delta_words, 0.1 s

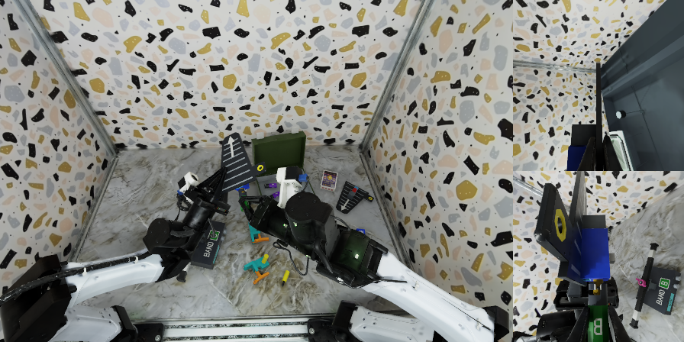R -21 492 320, -70 27 66, 52 83 21, 17. L -78 484 398, 48 -49 72, -51 -83 -22, 5. Camera 884, 0 77 64, 100 0 0

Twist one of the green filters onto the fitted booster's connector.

R right 1 up 1 away 8 cw 1 close 15 L right 3 near 2 tipaway 1 cw 1 close 5
